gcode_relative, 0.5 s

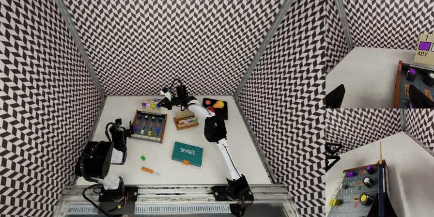R 524 90 144, 8 94 -33, 95 -17 -27, 4. L 373 324 129, 98 14 -13, 14 -99 -2, 92. Camera -123 71 879, 64 0 -77, -1 -100 0

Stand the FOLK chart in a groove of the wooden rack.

T1 G91 G1 X-12.2 Y-12.5 Z22.2 A-2.3 B-0.1 C0.6 S0.0
T2 G91 G1 X0.0 Y0.0 Z0.0 A0.0 B0.0 C0.0 S46.0
